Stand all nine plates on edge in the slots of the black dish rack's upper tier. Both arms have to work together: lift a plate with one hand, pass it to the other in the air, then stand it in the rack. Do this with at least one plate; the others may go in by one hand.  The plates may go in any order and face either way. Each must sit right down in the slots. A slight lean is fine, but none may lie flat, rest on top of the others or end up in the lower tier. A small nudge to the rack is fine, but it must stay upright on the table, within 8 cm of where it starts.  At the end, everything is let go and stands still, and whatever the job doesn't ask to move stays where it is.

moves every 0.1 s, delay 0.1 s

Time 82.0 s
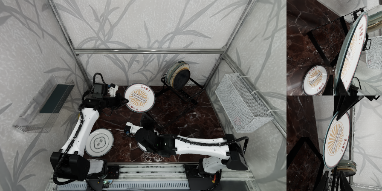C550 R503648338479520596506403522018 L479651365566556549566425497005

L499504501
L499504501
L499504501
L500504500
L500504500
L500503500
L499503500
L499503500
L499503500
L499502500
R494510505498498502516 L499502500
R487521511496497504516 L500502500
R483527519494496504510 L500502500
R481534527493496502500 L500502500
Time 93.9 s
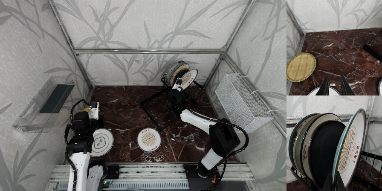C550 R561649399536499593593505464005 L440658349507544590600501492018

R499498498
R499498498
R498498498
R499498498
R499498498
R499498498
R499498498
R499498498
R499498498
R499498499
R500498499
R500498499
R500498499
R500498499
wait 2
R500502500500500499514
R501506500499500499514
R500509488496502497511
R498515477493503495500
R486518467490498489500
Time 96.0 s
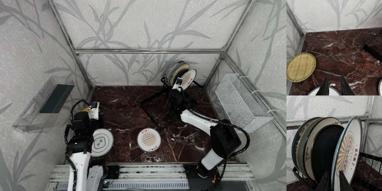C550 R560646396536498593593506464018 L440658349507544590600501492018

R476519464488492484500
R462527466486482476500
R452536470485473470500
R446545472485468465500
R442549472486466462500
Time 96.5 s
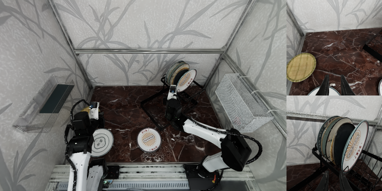C550 R546649380513500599597482487018 L440658349507544590600501492018

R440550470489465461500
R440549468491464461500
R441550467494463461500
R441551466496463461500
R441554465498462461500
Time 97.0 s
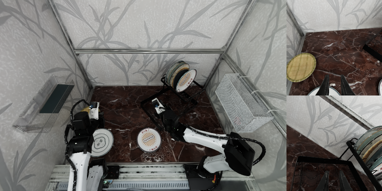C550 R526659368474510596580446527018 L440658349507544590600501492018

R440557464499461462500
R439557463502461463500
R437558463504461464500
R436554461507460466500
R436547462509459470500
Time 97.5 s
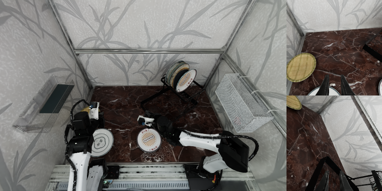C550 R504671354439522576533420550018 L440658349507544590600501492018

R436544461511458473500
R437547460512457474500
R439554457513456475500
R440558455513456476500
R442559454513455479500
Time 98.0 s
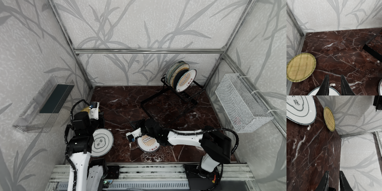C550 R479682341417534544483409538018 L440658349507544590600501492018

R443559454513455481500
R448558458511459485500
R453558462510463487500
R469556473505474489500
R483553484501485491500
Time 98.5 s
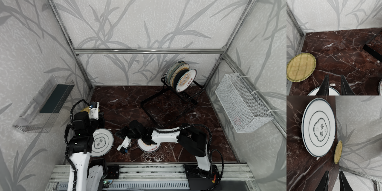C550 R456695327409541508459409505018 L440658349507544590600501492018

R497544491497492492500
R502535495496496493500
R502528496496497494500
R502526497495498494500
R502526497495498494500
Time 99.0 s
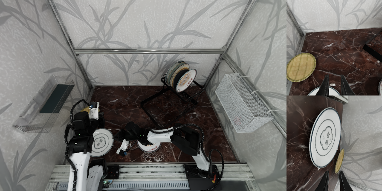C550 R453700325410544502456410498018 L440658349507544590600501492018

R503527497495498494500
R504527497495499494500
R504521498496500495500
R503511500497500497500
R502503501
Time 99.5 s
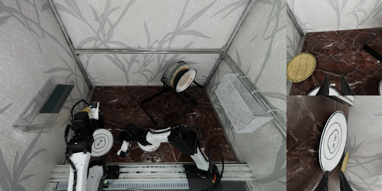C550 R453707324412548499452412500018 L440658349507544590600501492018

hold
hold
hold
hold
R502513502500501496519
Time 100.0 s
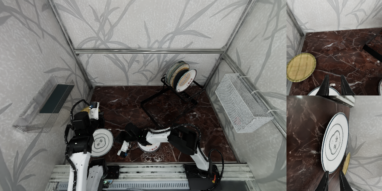C550 R453707323412548498452412501018 L440658349507544590600501492018

R504527502501501491519
R502534502501501489511
R500535502501501488500
R493527504502501490500
R486521504503501492500
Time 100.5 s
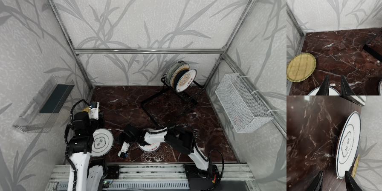C550 R453716324417556497444418504036 L440658349507544590600501492018

R479513502503501495500
R476510499503500496500
R479504498503500498500
R482499499502500499500
R491500499
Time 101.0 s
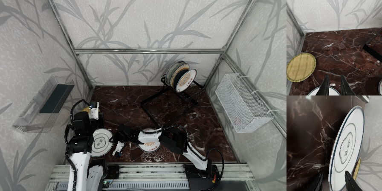C550 R444718325418558497442418502036 L440658349507544590600501492018

R495500500
R499503499
R499504498
R499503499
R499503499
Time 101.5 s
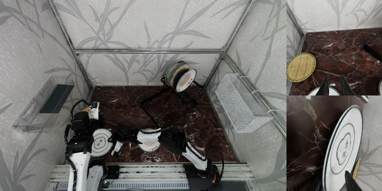C550 R443718325419558497442419502036 L440658349507544590600501492018

R499502499
R499501499
hold
hold
hold
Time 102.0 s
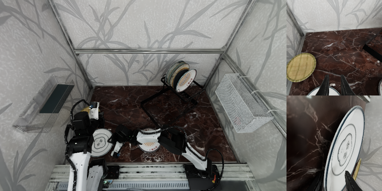C550 R442718325419559498441419502036 L440658349507544590600501492018

hold
hold
R500500500501499501464
R501500500501499500464
R503500500501499501484
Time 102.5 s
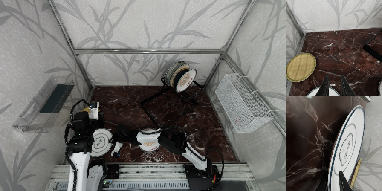C550 R442718325419559499441419502011 L440658349507544590600501492018

R505498500
R505499500
R505498500
R509477503501500503496
R513456506503501506496
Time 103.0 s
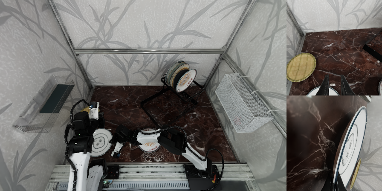C550 R443719325419559499441419501005 L440658349507544590600501492018

R529440517507510505496
R540425527511520504496
R551412538514529506496
R555403545515535510496
R563406545513538512496
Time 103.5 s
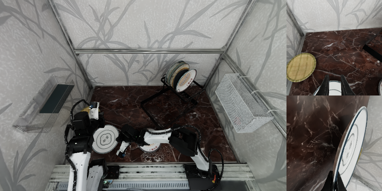C550 R460705329424562519437422504005 L440658349507544590600501492018

R568413544512540513496
R573421539510540514496
R575424537509540515496
R577423534509540518496
R578422532510540520496
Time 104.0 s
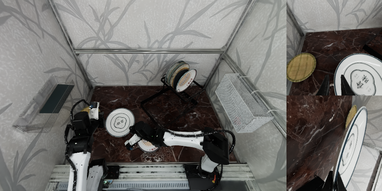C550 R483684338435554553446418517005 L440658349507544590600501492018

R579421529510540523496
R580422527510540524496
R580422526510540526496
R581423525511540528496
R581419524511540533496 L494503503502492493500
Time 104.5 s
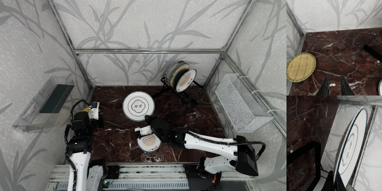C550 R511657346457534584476406525005 L440658349507544590600501492018

R581415523511541537496 L488506506504484486500
R579417524511540541496 L481517510506474477500
R577418524512540544496 L477527512507468470500
R571429526513538547496 L475534514508465466500
R565439526513535548496 L473534515510463464500
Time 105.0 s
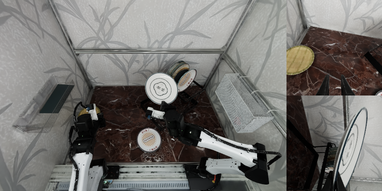C550 R533636355486516598517403519005 L436665351498542591597479512018

R559448527514531550496 L472531514512462464500
R553453528517528553496 L472531514514463464500
R547460528519525554496 L471528513516463465500
R543465528521522555496 L470525511517463466500
R537469528523517555496 L468520510520463467500
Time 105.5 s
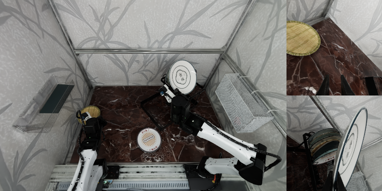C550 R551626368518507598563423494005 L428682355477542588567441546018

R533472528524513554496 L466517508521463467500
R528476527525509552496 L466516507523464468500
R523478527526506551496 L466515506523464470500
R518482527526503548496 L465514504524464471500
R515483526526501546496 L464514502524465473500
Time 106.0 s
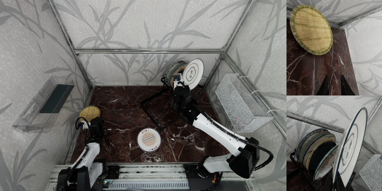C550 R561626381533503594589467470005 L418695359459542581517417552018

R513485524524500541496 L465513501524467476500
R511486522522499537496 L467515500522470479500
R509488516517499527496 L477517499514478486500
R508490512513500518496 L485517498507486492500
R506485505511500512496 L491508497504491497500
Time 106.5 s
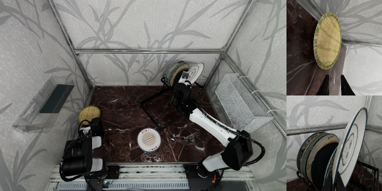C550 R564632391535503594594504465005 L409705361445543572479410537018

R506482501510501509496 L492502496503494499500
R506480499510501508496 L493498495503495501500
R507479498510501507496 L494499495502496501500
R507480498509501507496 L494501494500496501500
R507480498509501506496 L494503493499496501500
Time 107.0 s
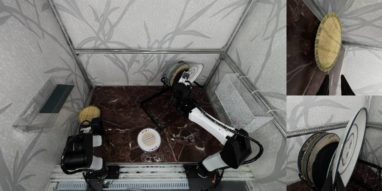C550 R564632393535503594593509465005 L408705362444541572475409533018

R506482498508501505496 L495504493499496501500
R505485498506500504496 L496504494499497501500
R503489497504500503496 L498504495
R502492497 L500502497
R501493497 L500501499
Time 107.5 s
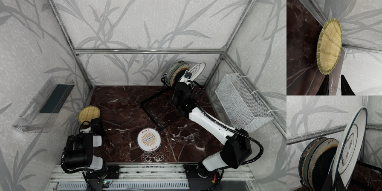C550 R565629393536499593592516465005 L406706360441541569475409533018

R501494497
R501496498
R500497499
hold
hold
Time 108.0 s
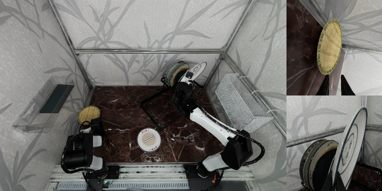C550 R566628392536498593592517465005 L406706360441541569475409532018

hold
R497514503499499499496 L501509501499500497516
R495527506498498499496 L502518502499498495516
R494539507497498499496 L501527503496498494509
R494549509495498498496 L499528505496498494500
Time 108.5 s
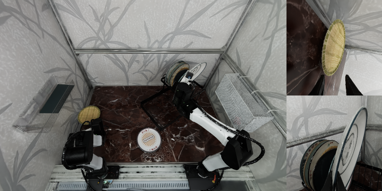C550 R566630392535498594592518466005 L406712359441546566472411536034

R493551510494498496496 L496521512497499495500
R493550511493499495496 L493515519498501495500
R494549509491499494496 L489507526499502496500
R495547507489499493496 L487505528498503498500
R498532503492500494496 L488503524499503499500
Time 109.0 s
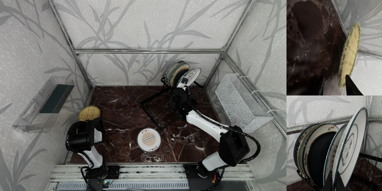C550 R564643394534502594593512466005 L402719364441551563466414539034

R500521502495501496496 L490500519499502500500
R500519502495501496496 L495500512
R499519502495501496496 L499501508498502500500
R499519502495501496496 L501502506498503500500
R499520502495501496496 L501503504497503500500
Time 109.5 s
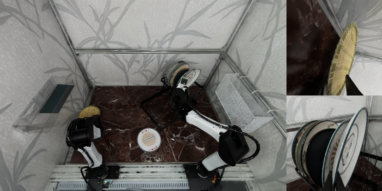C550 R564643394534503594593512466005 L399719368441550563466414537034

R499519502495501496496 L501502505497503500500
R499519502495501496496 L501501505498503500500
R499519502495500496496 L501501504
R499517502496500497496 L501502502
R499511501497500498496 L501502500
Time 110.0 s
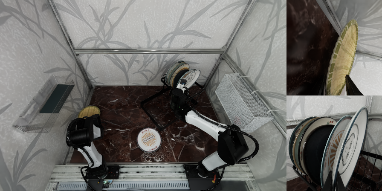C550 R564647394535505594593508465005 L399719369442551563467414539034

R498504501
hold
hold
hold
R501504500498500499514 L501500499500499500466
R502509500496500498514 L501500499499500500466
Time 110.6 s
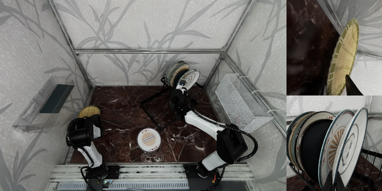C550 R565648395535505593593507464006 L400719369443552563467415540024

R503512487493503495512 L502499498500499500487
R503516473491505492500 L504504494
R497509461490504486500 L505508492497500498500
R488496452491501481500 L504508491497500498500
R474484450492495472500 L513500488499498499497
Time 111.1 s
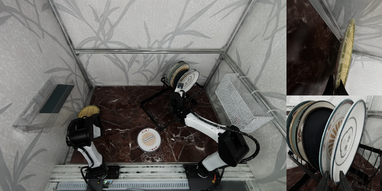C550 R562652389535509593594497465018 L399717370441549564468413537004

R465483450491490464500 L521492486501495500497
R459491451490487456500 L535489484496502499497
R456495452490486452500 L541487485492508499497
R457496454493486451500 L545475492490520500497
R457494455495486452500 L550465499490530501497
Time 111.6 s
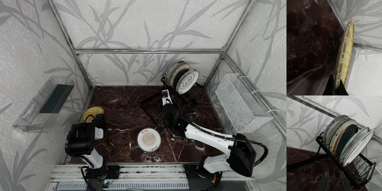C550 R542646370516505599588454488018 L410715367446554565470416545004

R455495457498487452500 L557454502491540502497
R453496458500487451500 L562446505492546504497
R451493459503488453500 L566441504495550505497
R449491461504489454500 L568440501497553505497
R451491464506491459500 L568441498500554506497
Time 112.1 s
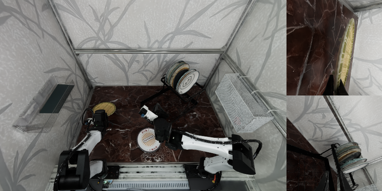C550 R518645350490503599543410507018 L433694367485561578503422562004

R455491466507492464500 L569440496503554506497
R468501477505495474500 L571440496507555505497
R478509485503496482500 L571440496509555503497
R491506494501499490500 L570437495514555502497
R497501497501501495500 L569436495517554500497
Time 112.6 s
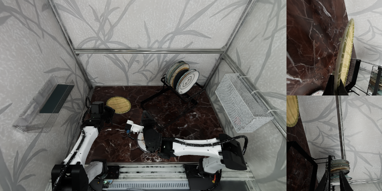C550 R504646342480502598512401505018 L454678367526562573539423551004

R499499497 L566437493520552498497
R499499497 L563437492522550497497
R499500497 L554442493521543496497
R499500498 L547447494520537495497
L534458496517527495497
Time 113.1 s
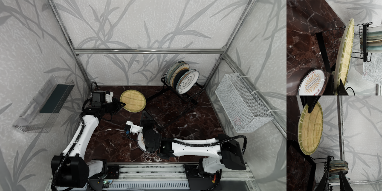C550 R503646341480502598509400504018 L474661367564553556557418512004

L524467498514518495497
L516474498511512496497
L512476498510509496497
L511476499509507496497
L510477498509506496497
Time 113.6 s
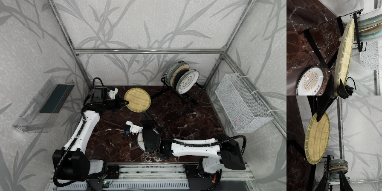C550 R503646341481502598509401504018 L479657367572549549556417499004

L510477499509506496497
L510477499509506496497
L508478500508505496497
L506482501507503497497
L503489501505501498497
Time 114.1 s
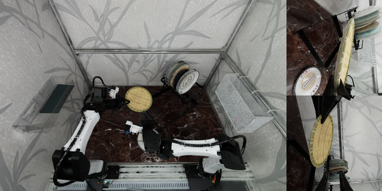C550 R503646341481502598509401503018 L481653366576545547554416494004

L501494500503500499497
L499497500
L499498499
hold
hold
